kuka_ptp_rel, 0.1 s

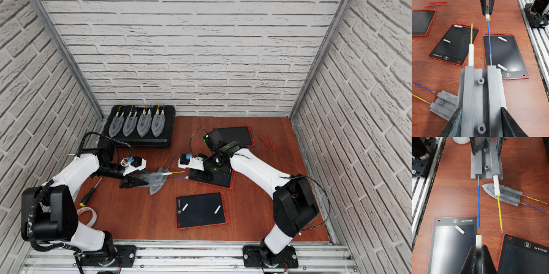R joints 35 93 73 -43 -37 -50, 257 -5 177, -5 70 -72, 100 7 -1, 5. L joints 5 86 57 -61 55 89, 256 184 155, 5 -82 -58, -100 -8 2, 42. Camera -134 -58 910, 63 0 -78, 0 -100 1

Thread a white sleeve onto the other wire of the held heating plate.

R: PTP_REL {A1 0.68, A2 0.46, A3 0.33, A4 0.43, A5 0.29, A6 0.75}
R: GRIP(0.0)
L: GRIP(0.0)
